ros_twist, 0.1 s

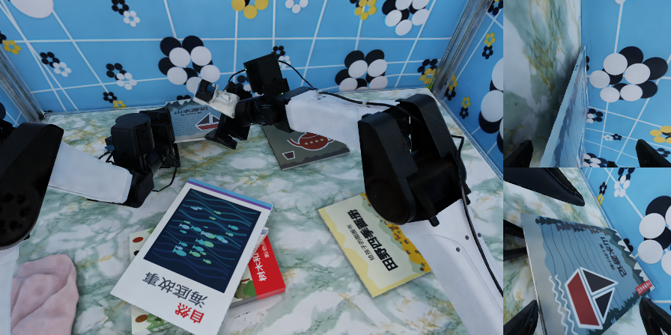R 584 61 76, 47 73 -49, 87 -30 39, 93. L 579 174 59, 95 -13 -29, 29 0 96, 93. Camera 21 3 542, 65 -2 -76, -7 -100 -3

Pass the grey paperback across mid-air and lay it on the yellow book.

right_twist: {linear: {x: 0.000, y: 0.000, z: 0.000}, angular: {x: 0.00, y: 0.00, z: 0.00}}
right_gripper: {position: 0.093}
left_twist: {linear: {x: 0.000, y: 0.000, z: 0.000}, angular: {x: 0.00, y: 0.00, z: 0.00}}
left_gripper: {position: 0.093}
